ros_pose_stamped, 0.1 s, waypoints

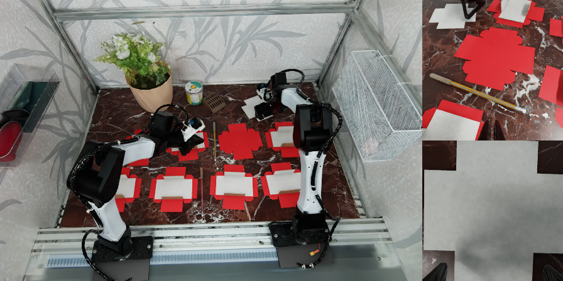R 537 -289 28, 38 13 -92, 34 -94 1, 85. L 362 18 101, 26 -80 -54, -95 -31 1, 2. Camera -154 3 903, 54 -3 -84, -8 -100 -2
right_pose: {position: {x: 0.5374, y: -0.2894, z: 0.0279}, orientation: {x: -0.964, y: -0.172, z: -0.203, w: 0.029}}
right_gripper: {position: 0.0852}
left_pose: {position: {x: 0.3619, y: 0.0179, z: 0.1005}, orientation: {x: 0.712, y: -0.513, z: 0.386, w: 0.283}}
left_gripper: {position: 0.0019}

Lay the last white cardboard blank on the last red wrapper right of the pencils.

right_pose: {position: {x: 0.5362, y: -0.2892, z: 0.0150}, orientation: {x: -0.965, y: -0.171, z: -0.194, w: 0.032}}
right_gripper: {position: 0.0862}
left_pose: {position: {x: 0.3618, y: 0.0179, z: 0.1005}, orientation: {x: 0.712, y: -0.515, z: 0.386, w: 0.282}}
left_gripper: {position: 0.0015}
